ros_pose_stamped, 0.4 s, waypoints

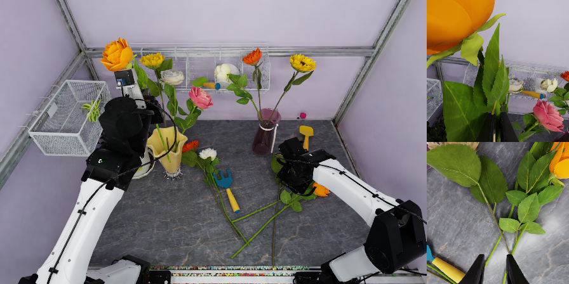R 302 -207 120, 29 -5 -96, -62 -77 -15, 26. L 363 245 489, 100 3 -3, 4 -99 11, 4. Camera -139 64 889, 64 0 -77, 0 -100 0
right_pose: {position: {x: 0.3021, y: -0.2067, z: 0.1205}, orientation: {x: -0.930, y: 0.336, z: -0.145, w: 0.027}}
right_gripper: {position: 0.0265}
left_pose: {position: {x: 0.3633, y: 0.2450, z: 0.4889}, orientation: {x: 0.715, y: 0.052, z: 0.696, w: 0.027}}
left_gripper: {position: 0.0040}

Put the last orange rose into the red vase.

right_pose: {position: {x: 0.2724, y: -0.2118, z: 0.1027}, orientation: {x: -0.912, y: 0.407, z: -0.048, w: 0.006}}
right_gripper: {position: 0.0257}
left_pose: {position: {x: 0.3818, y: 0.2428, z: 0.5441}, orientation: {x: 0.614, y: -0.026, z: 0.787, w: 0.040}}
left_gripper: {position: 0.0000}
